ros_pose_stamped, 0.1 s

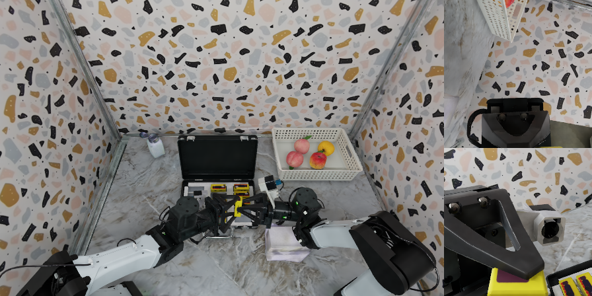R 247 -11 200, 10 100 2, 93 -8 -35, 24. L 248 11 198, 53 -81 -23, 35 -4 94, 60. Camera -126 47 873, 67 0 -74, 1 -100 0
right_pose: {position: {x: 0.2467, y: -0.0106, z: 0.1995}, orientation: {x: -0.593, y: -0.371, z: -0.436, w: 0.567}}
right_gripper: {position: 0.0243}
left_pose: {position: {x: 0.2482, y: 0.0107, z: 0.1976}, orientation: {x: 0.714, y: 0.326, z: 0.092, w: 0.612}}
left_gripper: {position: 0.0597}

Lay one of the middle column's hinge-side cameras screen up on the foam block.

right_gripper: {position: 0.0152}
left_gripper: {position: 0.0520}
